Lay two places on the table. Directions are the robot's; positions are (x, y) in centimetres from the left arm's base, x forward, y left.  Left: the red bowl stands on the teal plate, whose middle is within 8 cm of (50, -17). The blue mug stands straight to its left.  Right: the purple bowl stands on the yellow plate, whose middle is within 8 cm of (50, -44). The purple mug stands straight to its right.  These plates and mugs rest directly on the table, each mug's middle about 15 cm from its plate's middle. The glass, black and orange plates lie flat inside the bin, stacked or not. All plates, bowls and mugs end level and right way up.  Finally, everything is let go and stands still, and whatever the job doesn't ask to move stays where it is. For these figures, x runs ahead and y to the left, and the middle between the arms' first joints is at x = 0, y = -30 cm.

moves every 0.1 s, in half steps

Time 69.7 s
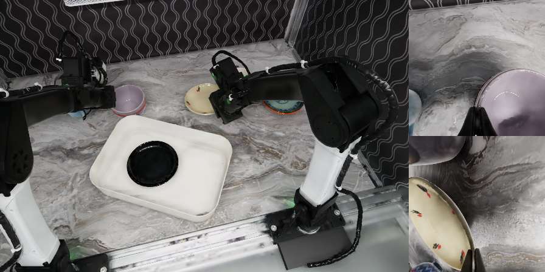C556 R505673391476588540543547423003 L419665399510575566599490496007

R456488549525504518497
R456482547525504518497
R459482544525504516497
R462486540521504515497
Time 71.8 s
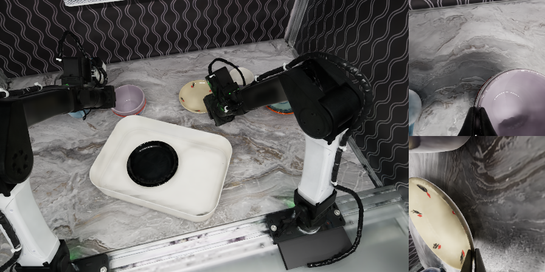C556 R500677397471582550538558428003 L419665399510575566599490496007

R497494503
R499494504
R500494502
R500494502
R500494502
R500494502
R500496502
R500496502
R500496502
R498496501500500502524 L500480500
R500496500500500502524 L500458500502500500494
R500496500500500502518 L500448500
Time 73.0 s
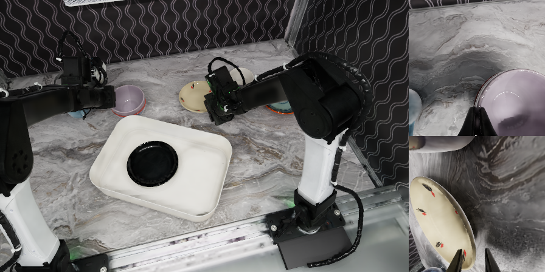C556 R500677397471581550538558428026 L419664399510576565599490497007

L500438502
L499428504
L499422504
R501472496503500503500 L500422500
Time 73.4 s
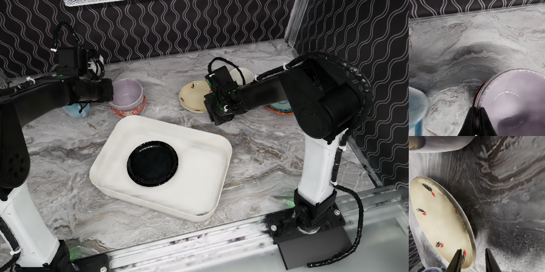C556 R500677397471581550538558428027 L419657399510575565599490496007

R499446496507500506500 L502424499
R504430491507500506500 L507440497
R507426487505502505500 L509456498498500500494
R519446482 L522466503
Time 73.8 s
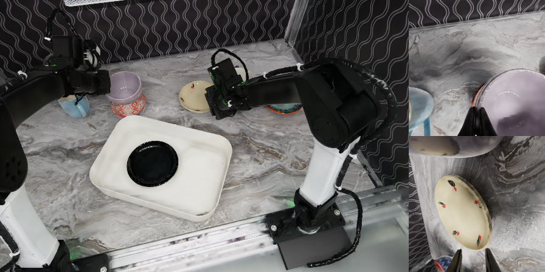C556 R500666397468578554535563431027 L419650400510575566599490496007

R527464480496506499500 L536466506
R552478481496510499500 L560470516
R572486480495514497500 L575482520
R568496483495514497500 L557498518
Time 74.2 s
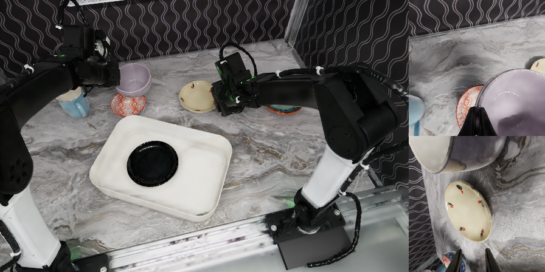C556 R506660396470577556532564430027 L429643402512573567599490493007

R576510481493516496500 L555516519494494499494
R581518478493516496500 L555526519492492500494
R589522478491518496500 L552524523492492500494
R593514481493520496500 L560518524494492501494
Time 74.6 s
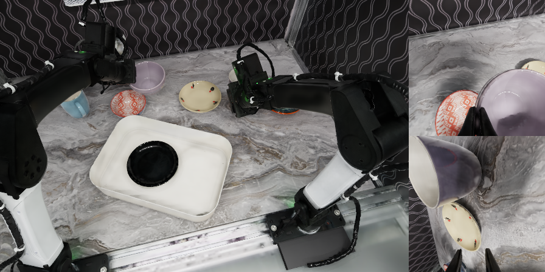C556 R518660395476578557525562426027 L439644405512574566599490494007

R589510482494520499500 L570512525496494501494
R587514479494520499500 L568512526496494501494
R591516478492520498500 L568518526496494501494
R589516478492520498500 L566526524496492501494
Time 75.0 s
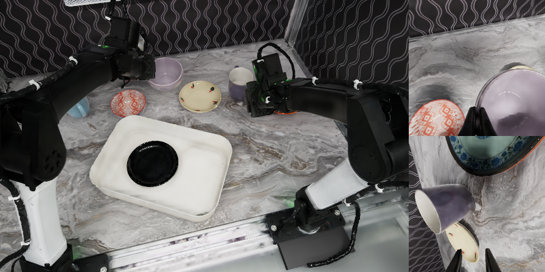C556 R533659394483579560516562423027 L453644409513573567599490492007

R588516475492520498500 L564530523496492501494
R588518475490518498500 L566538524494492501494
R588520474490516498500 L566542524496492501494
R586520475491516496500 L562544525495492503494
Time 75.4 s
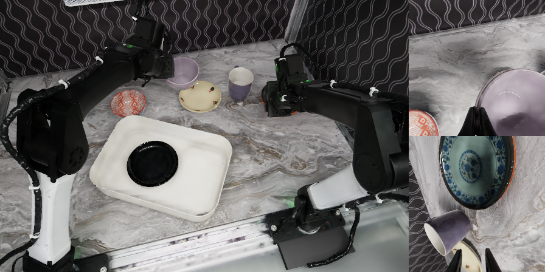C556 R548659394492579560504561421027 L465647412513574566599489493007

R584528475489514495500 L559556522495492503494
R577532477488510497500 L555560521495492503494
R567534479488506497500 L541560516495492503494
R545544482486502497500 L524560512495492503494
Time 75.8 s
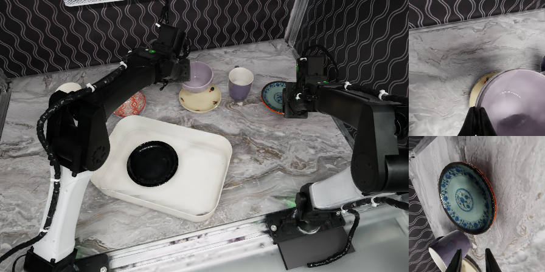C556 R561660393498580559497559420027 L476654415513575565599489493007

R526552486486498499500 L510556509497492503494
R513556487486496499500 L502548509500492502494
R511550490488498499500 L500542510501494502494
R505536495494498499500 L497544512501494502494
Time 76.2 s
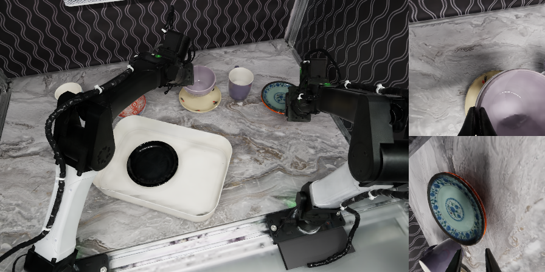C556 R564666392499583555496555417027 L477658415512575565599489494007

R504530499 L494552509500494502494
R504528499 L493556504497494503494
R505530497 L493558504497494503494
R503530497 L493556504497496503494
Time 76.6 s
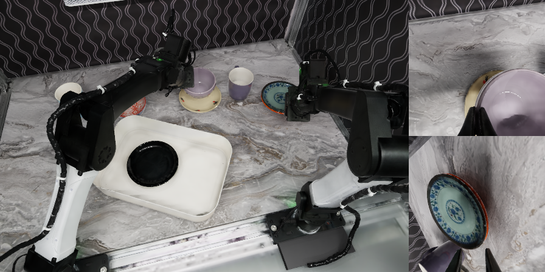C556 R564667393499583556496556417027 L477661415512575565599489494007

R503530497 L493554504
R503528495494498501500 L493548504
R504526493494498501500 L495542503
R502522490 L495536503
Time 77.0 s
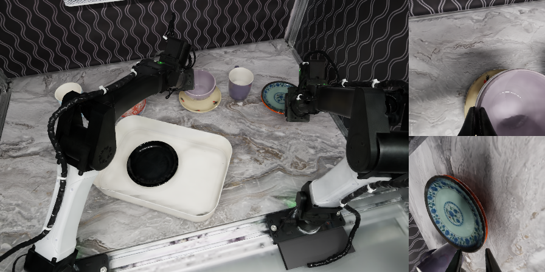C556 R565668394499583555496555417027 L477663415512575566599489494007

R502520492 L495534503
R500518492 L495534503
R500518492 L493534503
R500518492 L494532501
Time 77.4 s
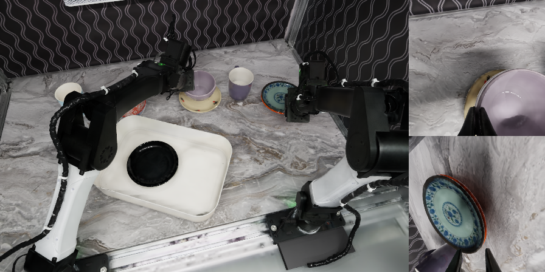C556 R565669394499584555496555416027 L477665416511575565599490495007

R502514492 L494524499
R501508496 L498510500
hold
hold
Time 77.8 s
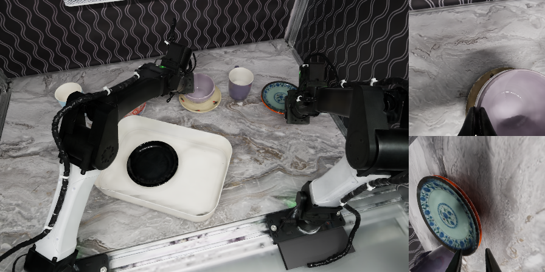C556 R565670393498584554497554416027 L477667415510575565599491496007

hold
hold
R499506498 L500498500500500500526
R499512496 L500498500500500500526
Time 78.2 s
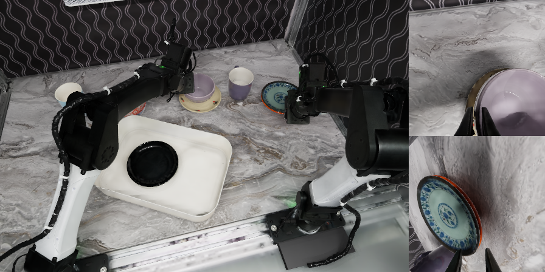C556 R565671393498584554497554416027 L477667416510575566599490496022

R499516494 L498500500500500500519
R499516494498500500500 L497506493
R499514498 L496490493
R499514498 L494474492
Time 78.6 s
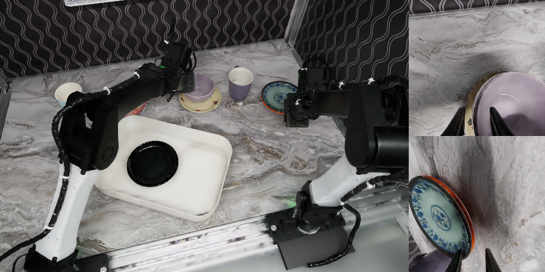C556 R565673392498585553497553415027 L477666417511574567599489496032

R499514498 L492460492
R498510500 L493444494
R499506506 L490442489497500503500
R500504510 L487444485494500507500
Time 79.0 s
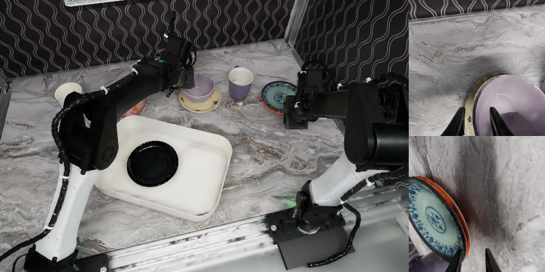C556 R565675391498585552497552415027 L477662417510574566599490496032

R500504510 L480438479496500507500
R500502510 L475424476499500506500
R499498512504500499500 L458426459498502510500
R499496514 L441424445499502514500
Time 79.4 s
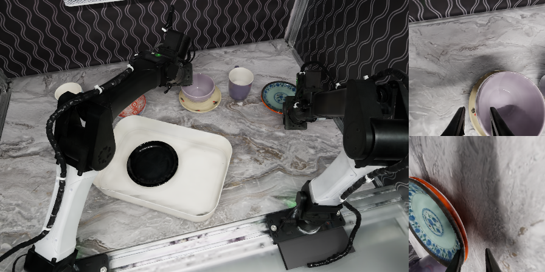C556 R565677392498585552497552415027 L475656413508576565600492497032

R499496512 L423444433493500521500
R500496510 L416468431490500526500
R500496508 L422488439487500528500
R499494506 L421504434485500529500
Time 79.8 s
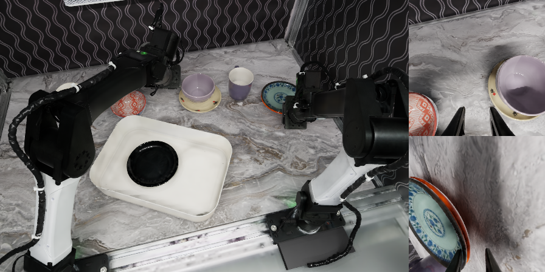C556 R565677393498585553497553415027 L464652405501578562600501498032

R499494506 L420506430482500531500
R499494506 L420498430483500529500
R501494506 L427498442486500525500
R501494506 L435504452489500522500
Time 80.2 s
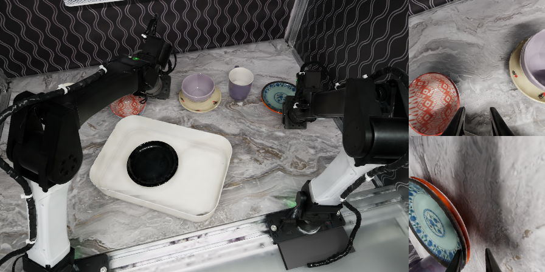C556 R565677393498585553497553415027 L455655396491582556599512498032

R501494506 L451506464490502518500
R501494506 L461516472490502516500
R503494505 L467514482491502512500
R503494505 L471514483491502510500
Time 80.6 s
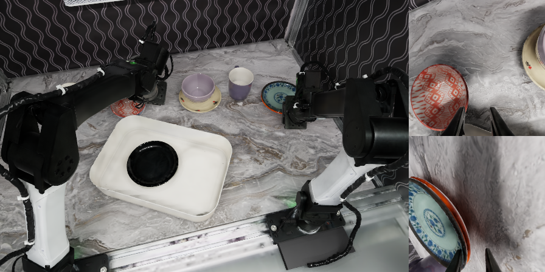C556 R565677393498585553497553415027 L451658394487583554598517497032

R503494505 L472516487492500508500
R501496504 L476520490492500508500
R501496502 L477524493492500508500
L479528493491502510500
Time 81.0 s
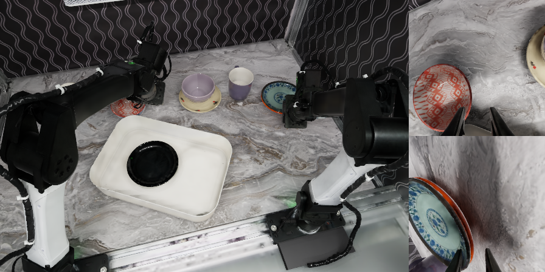C556 R565676393499584554497554416027 L450658394486583553598518497032

L479534493489502510500
L479540493489502510500
L479544493488500509500
L479536491489500510500
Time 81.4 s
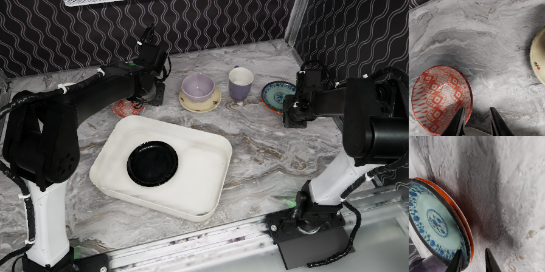C556 R565676393499584554497554416027 L449660395485584553598519497032

L482530490489500510500
L484524490492500508500
L484522488492502508500
L484522488490502506500
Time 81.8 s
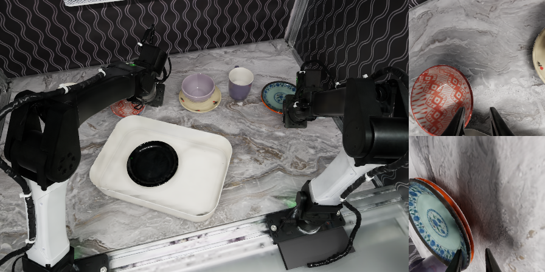C556 R565676393499584554497554416027 L449661395485584553598520497032

L484522488490502508500
L486522489490500506500
L489520487490500506500
L493514488493500504500
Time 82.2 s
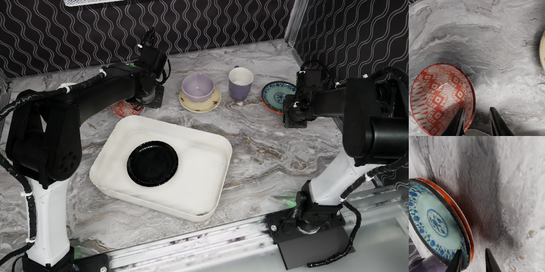C556 R565676393499584554497554416027 L447663394483585551597522496032

L496506491
L497502495
hold
hold
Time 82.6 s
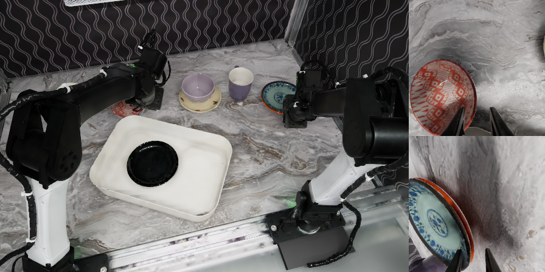C556 R565676393499584554497554416027 L447663393482585549597523495032

hold
R500500500500502500473 L499508506
R500500500500502500473 L496514509
R500500500500502500490 L495520513
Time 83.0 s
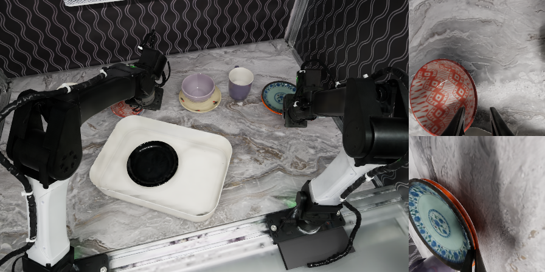C556 R565676394499584554497554416004 L446664393482586548597523495032

R499504496 L494522515
R499504496 L498518518
R501504496 L500514518505500497500
R501504496 L502512519505500495500
